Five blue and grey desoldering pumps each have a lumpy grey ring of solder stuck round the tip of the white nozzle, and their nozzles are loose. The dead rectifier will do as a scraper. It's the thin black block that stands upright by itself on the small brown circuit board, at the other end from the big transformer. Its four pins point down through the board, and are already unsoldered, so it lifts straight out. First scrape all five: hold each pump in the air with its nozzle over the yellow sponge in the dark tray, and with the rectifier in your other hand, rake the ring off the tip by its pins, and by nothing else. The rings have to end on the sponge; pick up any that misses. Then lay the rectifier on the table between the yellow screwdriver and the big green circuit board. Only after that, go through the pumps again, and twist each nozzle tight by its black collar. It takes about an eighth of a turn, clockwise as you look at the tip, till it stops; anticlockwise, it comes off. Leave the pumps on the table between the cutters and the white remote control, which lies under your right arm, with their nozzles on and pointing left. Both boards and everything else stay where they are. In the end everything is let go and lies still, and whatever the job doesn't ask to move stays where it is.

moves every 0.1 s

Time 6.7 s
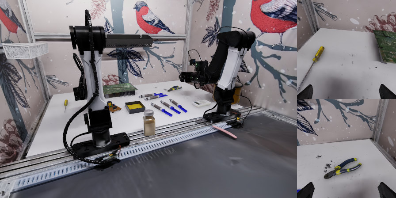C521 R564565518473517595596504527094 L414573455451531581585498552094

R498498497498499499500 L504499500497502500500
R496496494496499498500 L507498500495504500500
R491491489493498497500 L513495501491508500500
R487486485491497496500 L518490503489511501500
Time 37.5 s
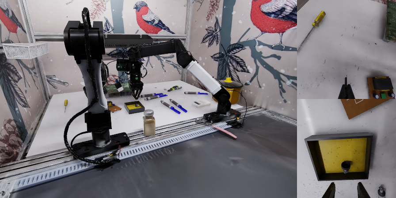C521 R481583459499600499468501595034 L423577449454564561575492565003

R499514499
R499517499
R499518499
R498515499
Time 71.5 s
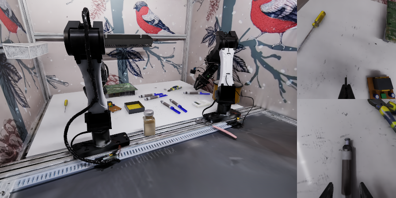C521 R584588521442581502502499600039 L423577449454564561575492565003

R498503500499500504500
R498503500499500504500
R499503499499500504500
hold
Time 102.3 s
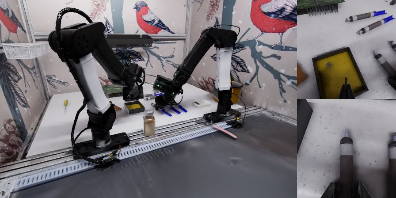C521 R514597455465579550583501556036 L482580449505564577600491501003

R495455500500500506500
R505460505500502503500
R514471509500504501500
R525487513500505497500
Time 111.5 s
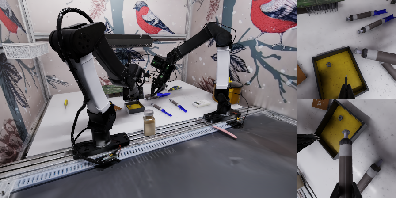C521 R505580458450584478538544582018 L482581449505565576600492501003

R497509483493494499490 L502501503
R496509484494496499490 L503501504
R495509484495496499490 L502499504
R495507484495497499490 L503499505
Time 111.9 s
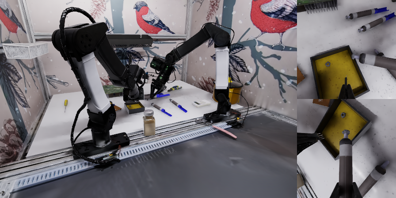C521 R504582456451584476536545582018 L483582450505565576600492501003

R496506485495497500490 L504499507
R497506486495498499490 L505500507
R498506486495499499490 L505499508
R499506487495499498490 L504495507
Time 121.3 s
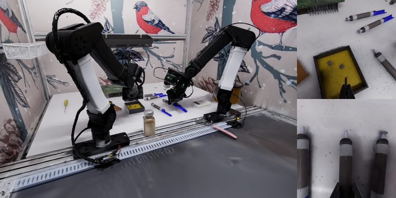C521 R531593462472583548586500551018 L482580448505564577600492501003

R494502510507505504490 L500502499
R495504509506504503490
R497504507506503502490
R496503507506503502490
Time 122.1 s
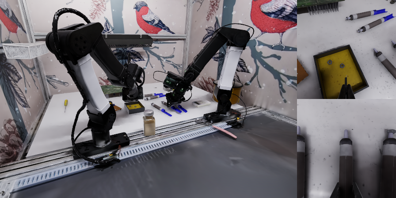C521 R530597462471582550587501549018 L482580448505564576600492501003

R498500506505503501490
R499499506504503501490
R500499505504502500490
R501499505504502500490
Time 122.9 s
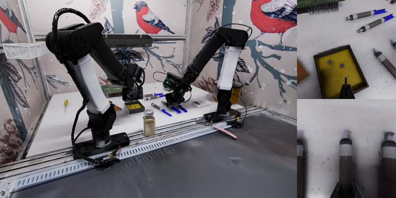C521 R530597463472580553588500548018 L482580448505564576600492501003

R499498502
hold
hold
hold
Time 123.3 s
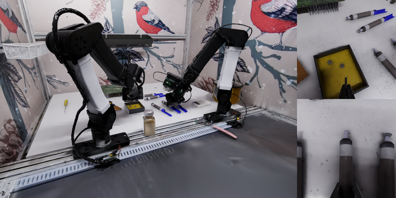C521 R530597464472580554588500547018 L482580448505564576600492501003

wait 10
R498501499
R499503499
R499503499
R499503499
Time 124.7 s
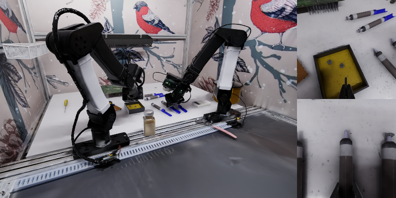C521 R529598464472580554588500547018 L482580448505564576600492501003

hold
hold
R501501500500500500520
R501501499500500500520
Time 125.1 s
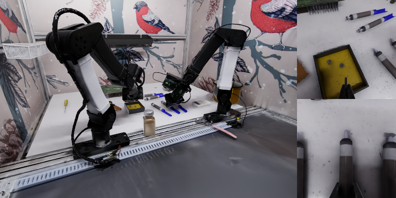C521 R529598464471579554588500547028 L482580448505564576600492501003

R501501499500500500517
R502501499
R502501500
R503502500
R499492501500500503500
R495483502501500507500
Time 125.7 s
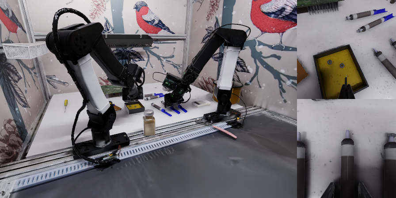C521 R528597463470579554588501547036 L482580448505564576600492501003

R495469502501500507500
R497459501501500505500
R508467503500502501500
R519479506499505497500
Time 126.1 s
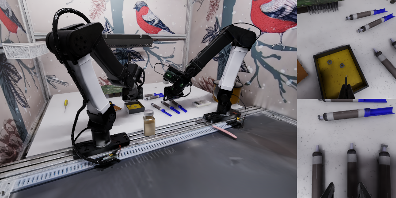C521 R527587464465576555588507547036 L482580448505564576600492501003

R531495507499507493500
R534502508498508493500
R532503509499507494500
R528503507499506495500
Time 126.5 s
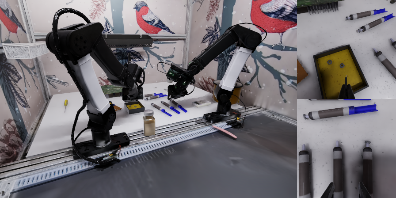C521 R534586466472578556591504541036 L482580448505564576600492501003

R524505505500504496500
R520506504500504497500
R519506505500503497500
R516504505500503498500
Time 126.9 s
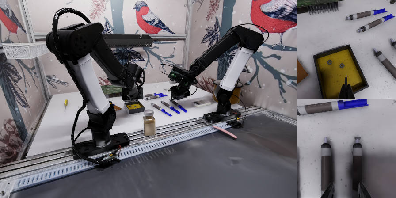C521 R538588467475579556592501539036 L482580448505564576600492501003

R515503505500503499500
R514504504
R512503504
R508502503
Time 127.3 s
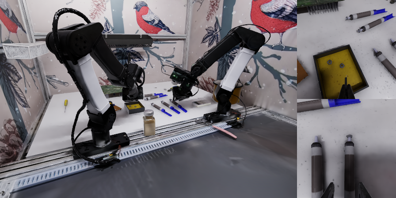C521 R542590468478580556593501536036 L482580448505564576600492501003

R505500502
R503499502
R504499501
R503500501
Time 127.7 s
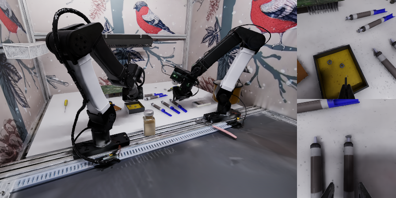C521 R542590468477579557593501536036 L482580448505564576600492501003

R504500501
R503500501
hold
hold
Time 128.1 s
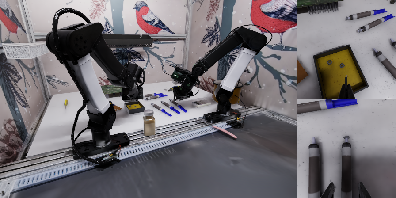C521 R543589468477579557593501536036 L482580448505564576600492501003

hold
hold
R500504501
R500508502
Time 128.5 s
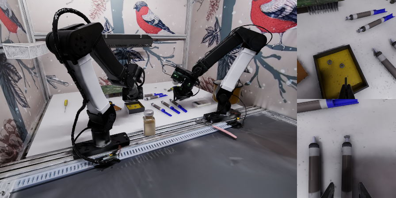C521 R543590468477579556593501537036 L482580448505564576600492501003

R500513502500501499500
R499515502
R498515502
R498510502
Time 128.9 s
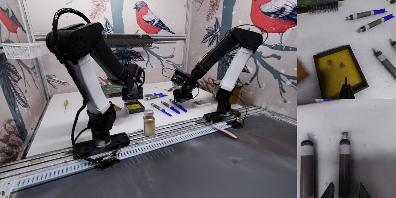C521 R543594469479580556593500536036 L482580448505564576600492501003

R497509502
R497509502
R498510502
R499511501
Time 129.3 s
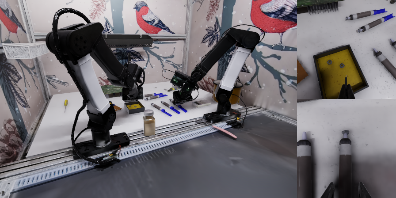C521 R543596469478580556593500536036 L482580448505564576600492501003

R499508501
R499505501
R499503501
R499502501
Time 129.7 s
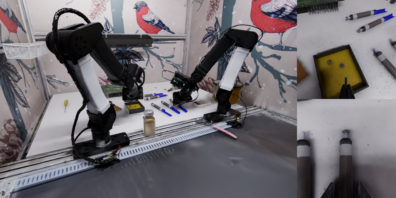C521 R542597469477579557593501536036 L482580448505564576600492501003

R500503500
R501503500
R501503500
hold
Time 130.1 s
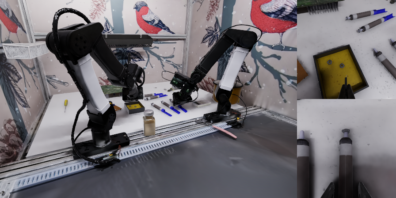C521 R542598469478579557593500536036 L482580448505564576600492501003

hold
hold
hold
R500500500500500500464
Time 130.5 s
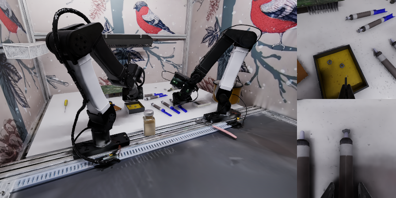C521 R542598469478579557593500536027 L482580448505564576600492501003

R501500500500500500464
R501500500500500500484
R501500500500500500484
R501500499500500500484
R497494500501500503490
R494487502502500506490
R494480502502500506490
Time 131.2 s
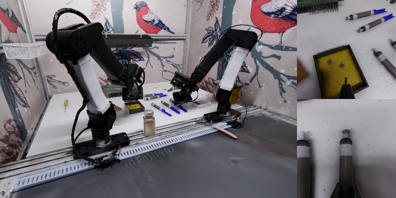C521 R542597469477579557593502536018 L482580448505564576600492501003

R493473502502500505490
R491469500499497503490
R486465498497494503490
R479467496494489503490
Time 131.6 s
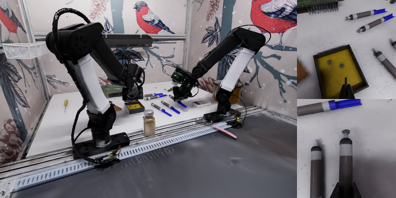C521 R540589469472578556592505538018 L482580448505564576600492501003

R476473492491485503490
R473482488488481502490
R469486485486477503490
R465487484485475504490
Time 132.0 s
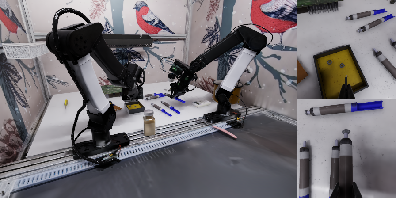C521 R534585467464584541585512551018 L482580448505564576600492501003

R463488484485474504490
R463487483485474504490
R463486482485474505490
R463485482484474506490
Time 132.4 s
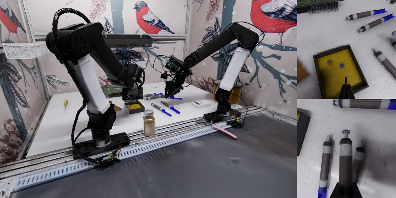C521 R525584464456588520572521566018 L482580448505564576600492501003

R463485482484473506490
R464485481484473506490
R464484480484473507490
R466485480484474507490
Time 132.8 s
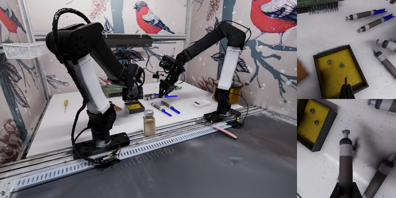C521 R516582461453588496555534576018 L482580448505564576600492501003

R467486480485475506490
R470491480487479506490 L500501500
R475494480490484505490 L501501501
R480496482492488505490 L501501501
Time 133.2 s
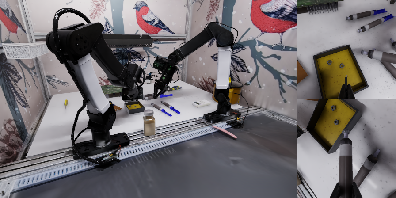C521 R509583457453586478542543580018 L482581448505564576600492501003

R482496485494492504490 L501502502
R482495486496493505490 L502501503
R482495487497495505490 L502501504
R483494490498496505490 L502500503
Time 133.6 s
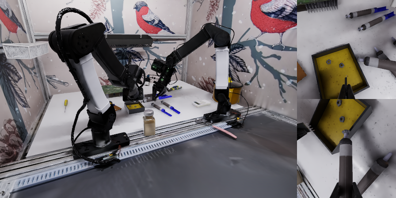C521 R507584455454585474539546580018 L482582448505565576600492500003

R484494491499497505490 L503500505
R484494490498497504490 L504500506
R485493490498498504490 L504501507
R487493491498498504490 L504499507
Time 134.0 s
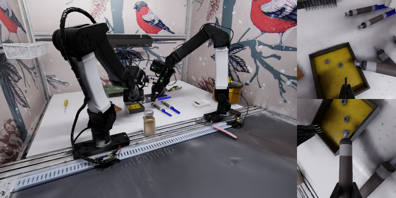C521 R505585453454585473537546581018 L483584448505566575600493500003

R488491493498499504490 L503496507
R489491494498499504490 L503494506503499499498
R489492495498499504490 L502493506503499499498
R490492495498499504490 L501494505
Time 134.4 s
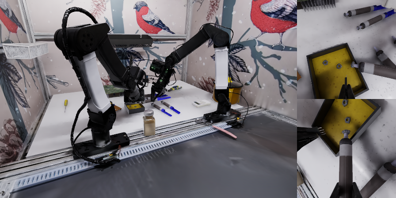C521 R505585453454585473537546581018 L484584449505565576600492500003

R490492494499499504490 L500495505
R490492494498499503490 L500495504
R491492495498499503490 L500496504
R493493498 L500495504
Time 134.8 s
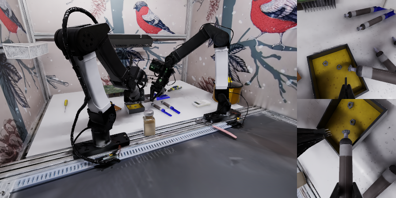C521 R503584452453583472535547581018 L484584449505565576600492500003

R496496500 L500496503
R498498500 L500496502
hold
hold
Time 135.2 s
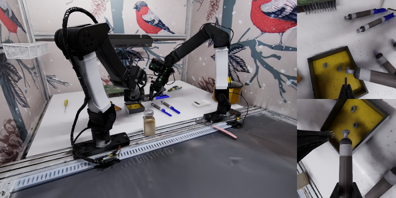C521 R502583451451582471535549580018 L484583450505564577600492500003

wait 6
L501501502
L502502504
L503503506
L503506507
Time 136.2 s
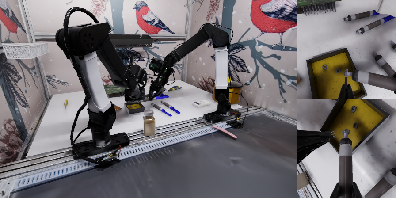C521 R502583451451582471535549580018 L484583451505564577600492501003

L502506505
L502504504
L501502503
L501502503
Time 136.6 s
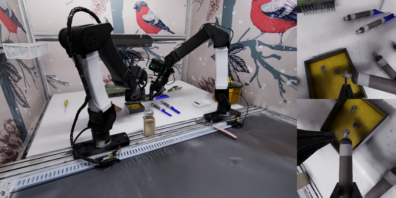C521 R502583451452583471535549580018 L485583452505564577600492501003

L501503503
L501503503
L501502502
L501501502
